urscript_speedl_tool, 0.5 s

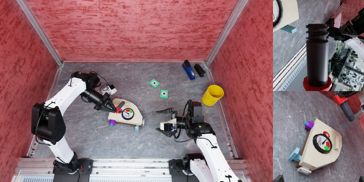R 105 737 276, -91 35 23, 0 -55 83, 80. L -119 719 327, 78 49 -38, 51 -86 -7, 9. Camera 924, -1 85 52, 100 1 0

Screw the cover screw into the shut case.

speedl(in_tool([0.001, 0.001, -0.001, 0.00, 0.00, 0.00]), a=5) # right
rq_move(42) # right
speedl(in_tool([0.036, 0.006, -0.008, -0.33, 0.00, -0.63]), a=5) # left
rq_move(255) # left
